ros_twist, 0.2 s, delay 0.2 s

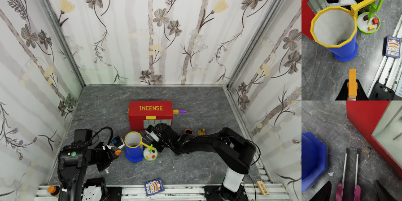R 271 47 33, 39 56 -73, 82 -57 0, 67. L 132 228 177, 30 -53 -79, -88 -48 -2, 13. Camera -123 75 891, 63 -2 -77, -1 -100 1

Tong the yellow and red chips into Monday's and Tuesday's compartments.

right_twist: {linear: {x: -0.014, y: -0.013, z: -0.018}, angular: {x: 0.00, y: 0.00, z: 0.00}}
right_gripper: {position: 0.068}
left_twist: {linear: {x: 0.000, y: 0.000, z: 0.000}, angular: {x: 0.00, y: 0.00, z: 0.00}}
left_gripper: {position: 0.000}
